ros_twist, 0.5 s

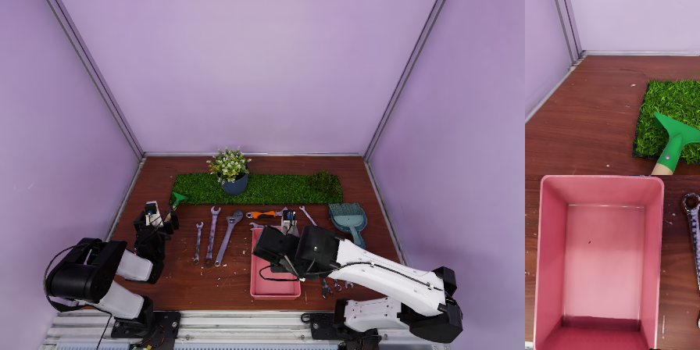R 131 -122 236, 43 6 -90, 4 -100 -5, 36. L 344 335 115, 95 28 -14, 27 -96 -12, 93. Camera -132 -65 886, 65 1 -76, 1 -100 -1

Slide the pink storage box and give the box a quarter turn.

right_twist: {linear: {x: 0.000, y: -0.001, z: 0.000}, angular: {x: -0.01, y: 0.00, z: 0.00}}
right_gripper: {position: 0.036}
left_twist: {linear: {x: 0.000, y: 0.000, z: 0.000}, angular: {x: 0.00, y: 0.00, z: 0.00}}
left_gripper: {position: 0.093}
